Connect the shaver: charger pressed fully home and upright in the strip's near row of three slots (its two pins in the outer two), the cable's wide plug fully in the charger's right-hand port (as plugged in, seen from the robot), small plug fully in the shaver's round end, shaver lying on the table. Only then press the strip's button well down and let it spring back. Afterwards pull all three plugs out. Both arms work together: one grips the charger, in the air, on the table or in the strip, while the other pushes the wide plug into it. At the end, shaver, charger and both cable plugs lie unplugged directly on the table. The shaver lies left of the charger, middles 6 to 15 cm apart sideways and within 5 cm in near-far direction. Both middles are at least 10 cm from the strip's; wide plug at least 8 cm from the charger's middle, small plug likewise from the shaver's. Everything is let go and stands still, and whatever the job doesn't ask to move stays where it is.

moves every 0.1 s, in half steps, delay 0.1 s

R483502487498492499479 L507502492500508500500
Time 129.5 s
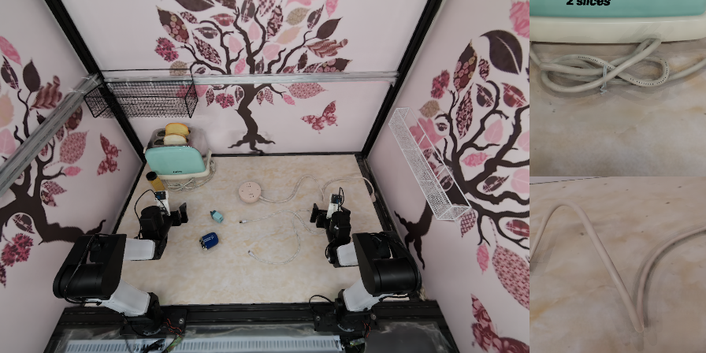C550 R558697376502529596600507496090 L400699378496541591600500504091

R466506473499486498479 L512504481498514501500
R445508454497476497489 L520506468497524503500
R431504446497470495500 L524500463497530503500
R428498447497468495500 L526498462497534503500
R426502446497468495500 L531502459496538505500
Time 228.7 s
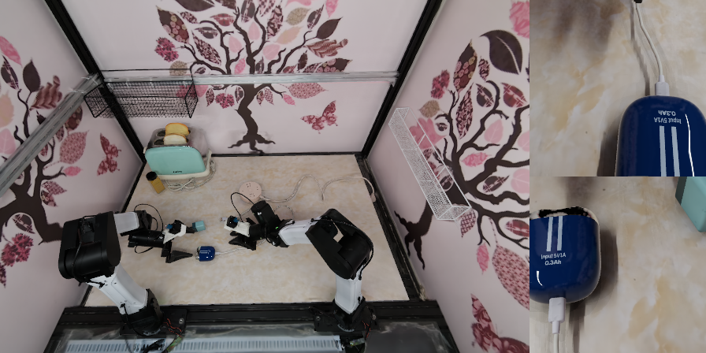C550 R464703341413550501503504600027 L429705340586552505506500400087

R497500470508492509500 L533538474501512511500
R496512472506494508500 L535540479500510508500
R495516475504494507500 L529538488498506508500
R493514481505496506500 L523532494498502508500
R495512488 L518528495498500506500
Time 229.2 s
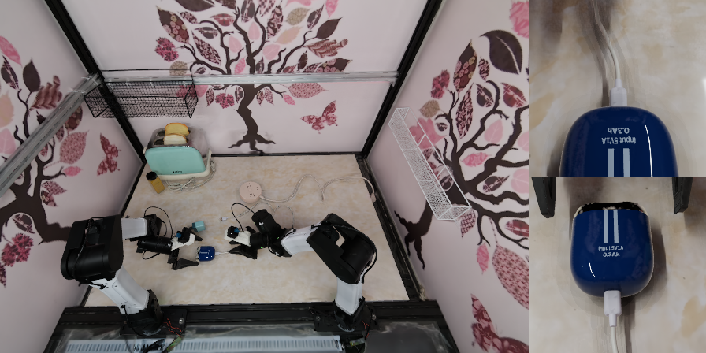C550 R464706336412548499499502600027 L435710336584554501500502400087

R497504495 L516522494
L516518496
L520514498
L520512498
L520510498
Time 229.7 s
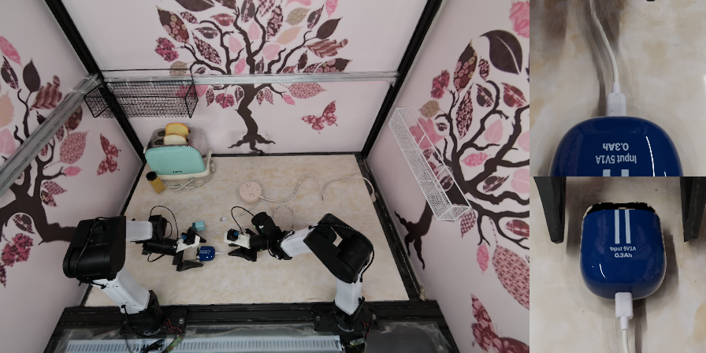C550 R463706335411547498498501600027 L438713336584555501500502400087

R502504501 L513508498
R502504501 L509506497
L506504495
L506502494
L506502494
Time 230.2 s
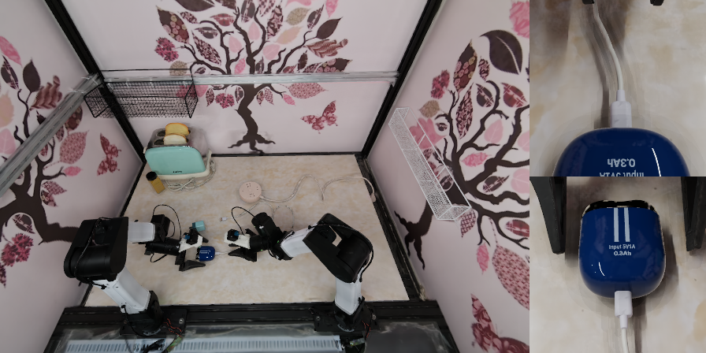C550 R464707335411546498499501600027 L439714337583555502501502400087

L507502492
L504502493
L501502496
hold
hold
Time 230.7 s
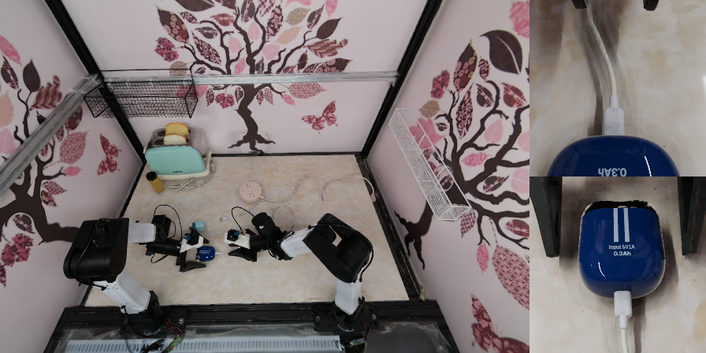C550 R464707335411546499499501600027 L440714336583555501501501400087

R490502499 L498502499499500502460
R479504500 L498502499499500502460
R461506499499498502500 L498502499499500502460
R446502500 L498502499499500502460
R452492506 L498502499499500502460
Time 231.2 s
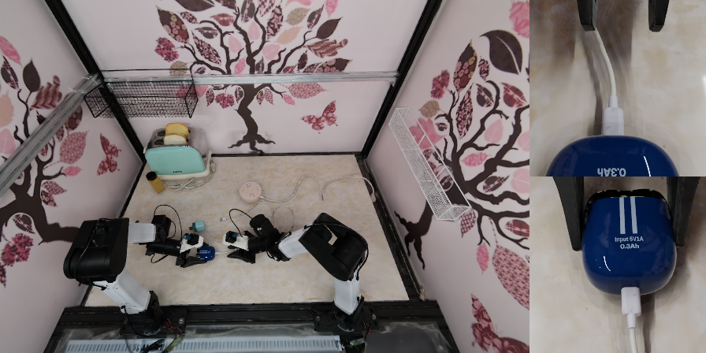C550 R460710333412548497498503600027 L440714336583555501501501400056

R453488509 L500502500499500502460
R459486511
R456488508
R461490505
R471496506
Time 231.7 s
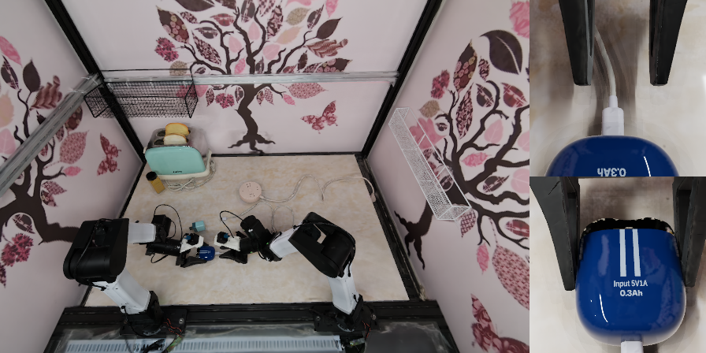C550 R454711334412547497498502600027 L440714336583556501501500400056

R479500506
R486498506
R486496506
R486498504
R486500504
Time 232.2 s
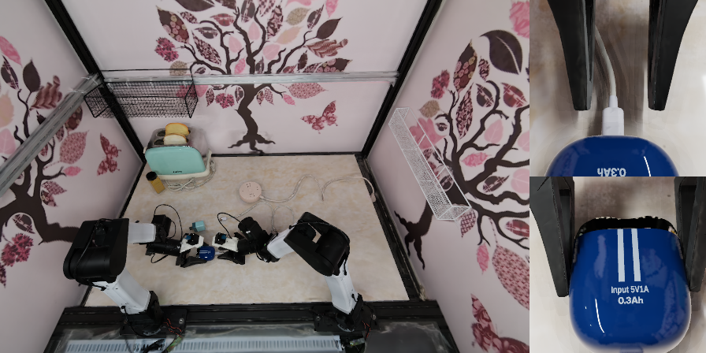C550 R453713334412548497498502600027 L440714336583556501501500400056

R489498503
R489492503
R489488503
R489490503
R489490503
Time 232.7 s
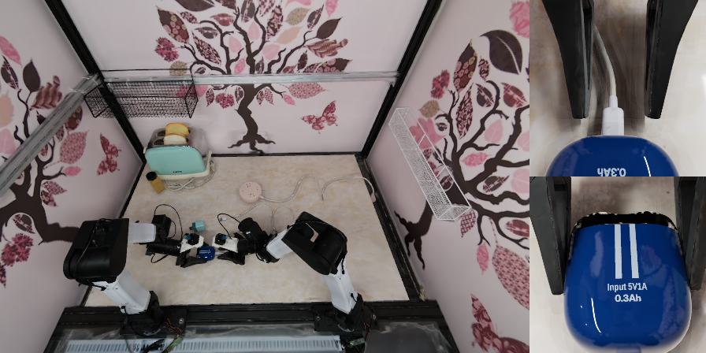C550 R452714334412547498498502600027 L440714336583556501501500400056

R491490502
R491492502
R495496503
R498498501
hold
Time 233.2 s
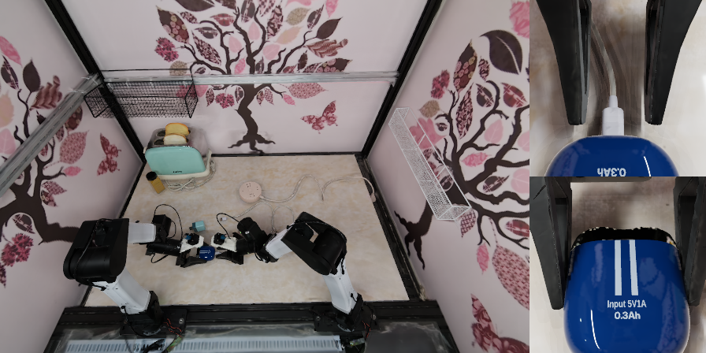C550 R451713334411546498498501600027 L440714336583556501501500400056

hold
hold
R500500500498500499472
R500500500498500499472
R500500500498498499489
R501500498498498499492
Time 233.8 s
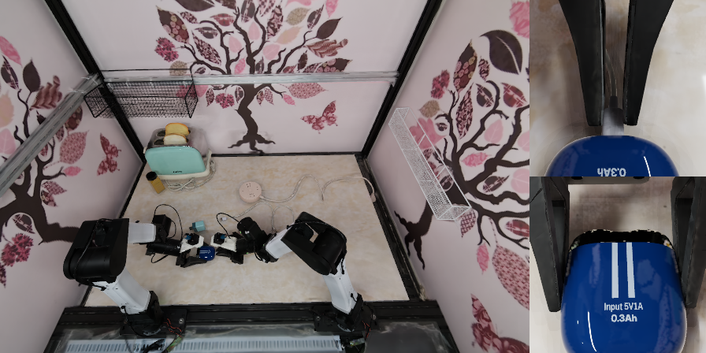C550 R451713335411546498498501600008 L440714336583556501501500400056

R501500498498498499492
R501502498498498499492
R515510500494502492492 L491498502501500504490
R529518502490506484492 L482494503501498511490
R543532503486508477492 L475496507501498517490
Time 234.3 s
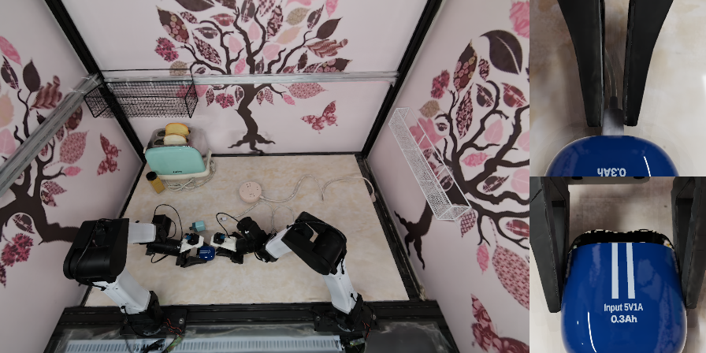C550 R451713335411546498498501600008 L440714336583556501501500400056

R556546500484510470492 L470498508502498520490
R564550503484512470492 L470500510502496520490
R570554502483514468492 L469502512502496520490
R572556503483518468492 L469504514503496518490
R574558504481522467492 L471506514503496518490
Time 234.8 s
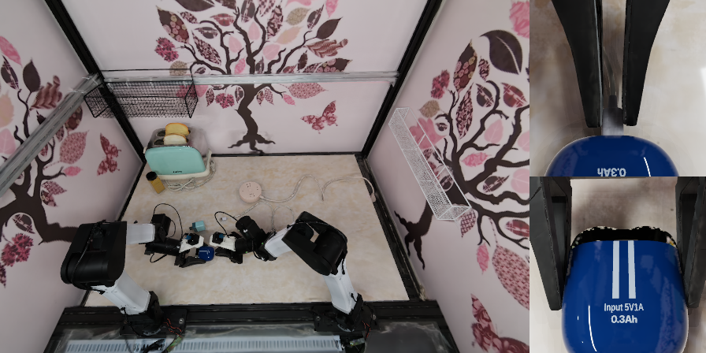C550 R451712334412547495497503600009 L440713335581558500500500400056

R574558504485514468492 L471506514503496518490
R574558504488508469492 L471508514503496518490
R576560504487510467492 L468508515503496518490
R580562503484516462492 L468506515505496518490
R578560505483516466492 L468508515505496518490
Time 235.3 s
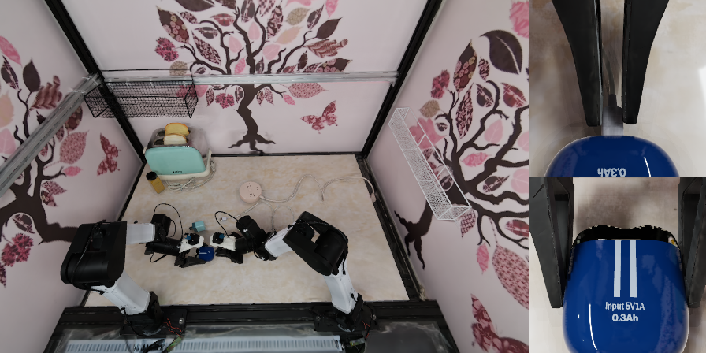C550 R451712334412547495496503600009 L440713335581558500500499400056

R575560506484518470492 L468508515505496518490
R565552505489514476492 L473508515504496514490
R555542504491512481492 L479506515505496510490
R549536504493510483492 L481506513506498508490
R547536504493510483492 L483506514504498507490
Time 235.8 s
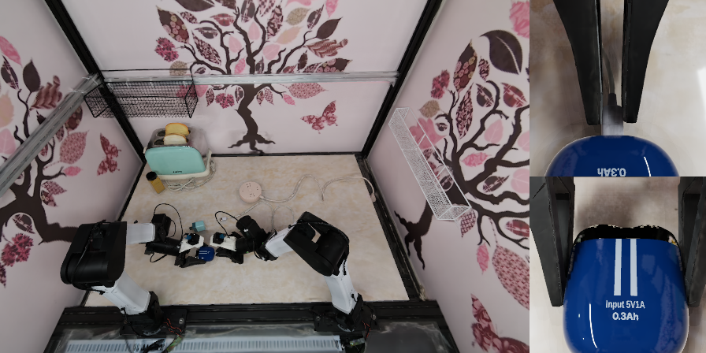C550 R451712334412547495496503600009 L440713335582558499500499400056

R543530504494510486492 L486506512505498506490
R539528503495510488492 L488504511505498504490
R536524505495508488492 L490504512
R530520503497508491492 L493504510504498501490
R527516502496506493492 L493504508
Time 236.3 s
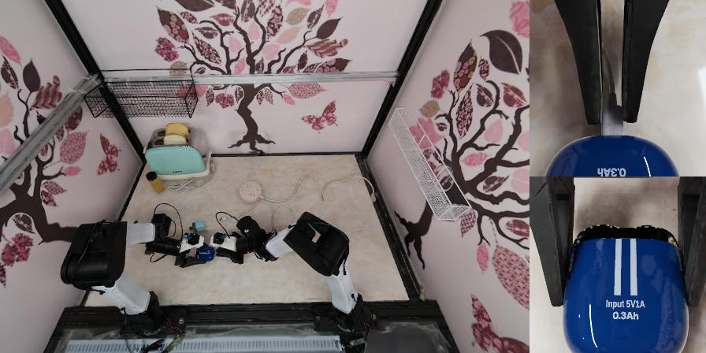C550 R451712334412547495496502600009 L440713335582558499500499400056

R525514501498504493492 L496502507502498499490
R525514501497504495492 L494504506
R525514501497504495492 L494504506
R525514501497504495492 L494504506
R525512501497504495492 L493502508
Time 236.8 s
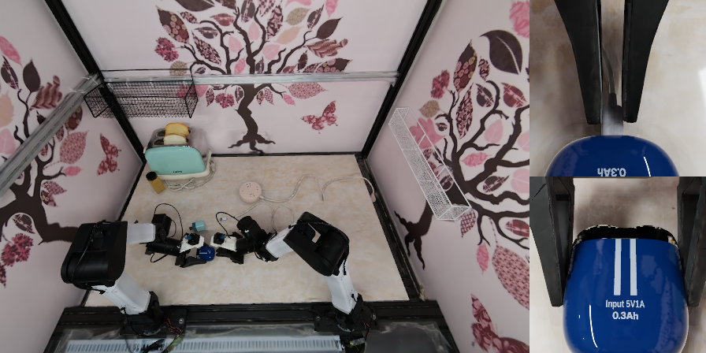C550 R452712334412547496496502600009 L441713335582557500500500400056

R524512503495504494492 L493502508
R522512503496504493492 L491502508
R520512502496504493492 L491502508
R519512499496504493492 L492500506
R516510501496504493492 L492500506
